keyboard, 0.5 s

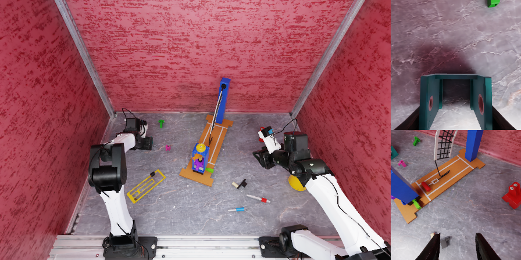R 274 665 435, -35 66 66, 88 -1 47, 41. L -268 858 608, 5 87 49, 99 0 -10, 64. Camera 893, 1 77 64, 100 -1 0

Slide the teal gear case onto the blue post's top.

R> x1 L> d46 r54 s7 e1 l1 x41
